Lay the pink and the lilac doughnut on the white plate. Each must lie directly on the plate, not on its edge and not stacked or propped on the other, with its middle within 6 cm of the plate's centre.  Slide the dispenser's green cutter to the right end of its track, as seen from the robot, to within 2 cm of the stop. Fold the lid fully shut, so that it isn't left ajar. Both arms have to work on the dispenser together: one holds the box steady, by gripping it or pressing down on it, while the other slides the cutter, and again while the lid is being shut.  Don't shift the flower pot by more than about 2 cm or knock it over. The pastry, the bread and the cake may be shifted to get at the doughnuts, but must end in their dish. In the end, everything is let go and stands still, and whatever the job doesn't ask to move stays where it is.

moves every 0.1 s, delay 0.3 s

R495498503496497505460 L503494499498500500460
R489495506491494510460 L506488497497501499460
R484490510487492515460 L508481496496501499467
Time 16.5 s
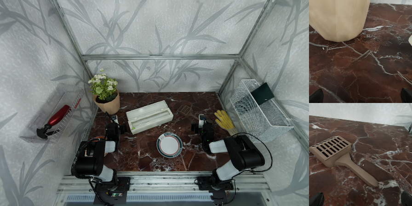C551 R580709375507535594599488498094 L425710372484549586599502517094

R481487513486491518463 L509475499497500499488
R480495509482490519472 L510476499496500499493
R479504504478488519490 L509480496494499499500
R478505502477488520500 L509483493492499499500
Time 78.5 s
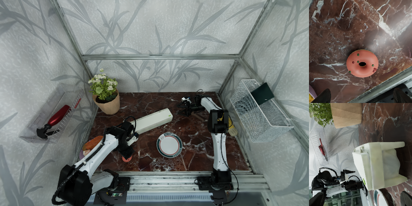C551 R541699394402519495519598496092 L452705318501600497574497433076

hold
hold
hold
hold
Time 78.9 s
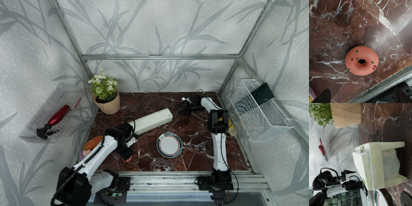C551 R541699394402519495519598496092 L451706317501600496574497433076

L500514500
L500526501
L501525502
L503523507
L505521511504500499500
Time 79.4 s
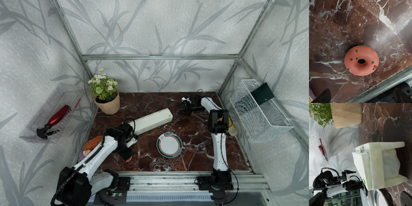C551 R541699394402519495519598496092 L450708315500600495574496433076

L504517509503500499500
L504516509503500499500
L504514509504500499500
L503515507
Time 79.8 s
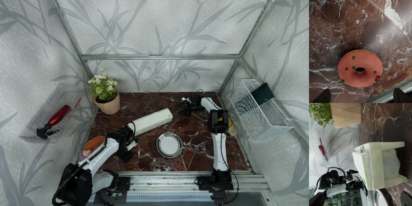C551 R541699394402519495519598496092 L450716314500600493574495433076

L502510507
L503508508
L503508507
L502510505
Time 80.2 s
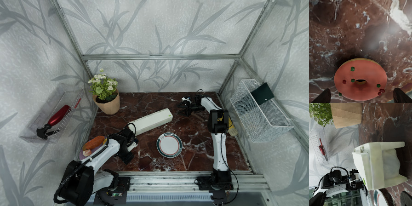C551 R541699394402519495519598496092 L450720314501600494574496433076

L501511504
L502510505
L502507505
L502504506
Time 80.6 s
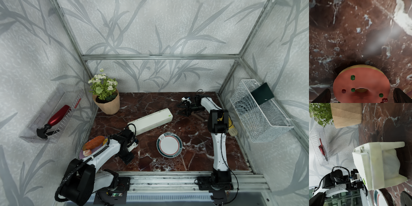C551 R541699394402519495519598496092 L450723315501600495574496433076

L502502505
L501502504
L501502504
L501502503
